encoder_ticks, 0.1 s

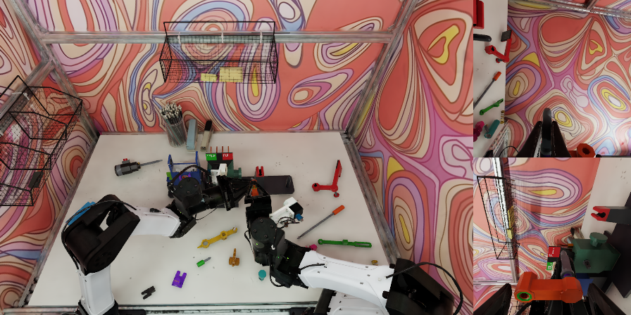R joints 58 66 28 31 52 91, 283 -109 226, 99 9 -9, -8 -9 -99, 76. L joints -42 110 52 62 29 -97, 331 -95 202, 34 -94 7, 7 9 99, 9. Camera -129 -56 880, 64 0 -77, -1 -100 0
2705,2799,2362,2397,2637,3084,76,1572,3302,2643,2758,2374,942,9

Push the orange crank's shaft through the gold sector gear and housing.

2704,2798,2358,2404,2636,3079,77,1572,3302,2643,2758,2374,942,0
